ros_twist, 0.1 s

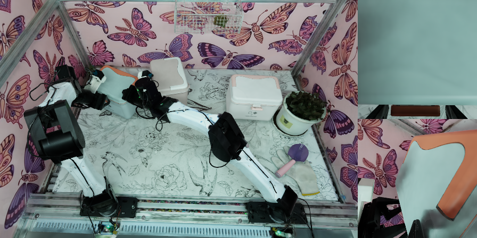R 427 292 167, 57 77 -29, 22 -48 -85, 0. L 418 400 125, 53 -26 -81, -44 -90 0, 63. Camera -161 37 842, 56 3 -83, 4 -100 -1

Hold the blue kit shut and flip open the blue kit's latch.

right_twist: {linear: {x: 0.000, y: 0.000, z: 0.000}, angular: {x: 0.00, y: 0.00, z: 0.00}}
right_gripper: {position: 0.000}
left_twist: {linear: {x: 0.000, y: 0.000, z: 0.000}, angular: {x: 0.00, y: 0.00, z: 0.00}}
left_gripper: {position: 0.023}
